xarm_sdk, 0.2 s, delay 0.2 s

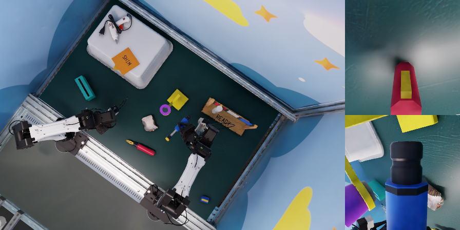R 369 -152 150, 13 77 -63, -39 -54 -74, 26. L 157 172 96, 2 -2 -100, -24 -97 2, 49. Camera 313 -144 1471, 6 4 -100, 58 -81 0
right.set_servo_cartesian([369.2, -151.6, 149.7, -130.3, 13.3, -20.7])
right.set_gripper_position(242)
left.set_servo_cartesian([156.6, 172.4, 96.4, 179.1, -1.6, -13.7])
left.set_gripper_position(455)

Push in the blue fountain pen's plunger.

right.set_servo_cartesian([373.3, -155.6, 141.4, -131.5, 13.9, -23.2])
right.set_gripper_position(0)
left.set_servo_cartesian([185.4, 156.5, 187.2, 190.2, -13.5, -29.9])
left.set_gripper_position(460)
